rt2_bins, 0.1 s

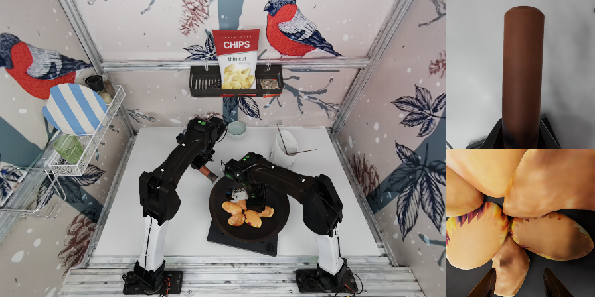R 247 -90 99, -8 -30 -95, 98 -19 -2, 48. L 390 162 182, 19 29 -94, 80 -60 -2, 31. Camera -119 51 884, 64 0 -77, -1 -100 -1

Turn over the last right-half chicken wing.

0 128 128 128 128 128 129 116 128 128 128 128 128 128 185
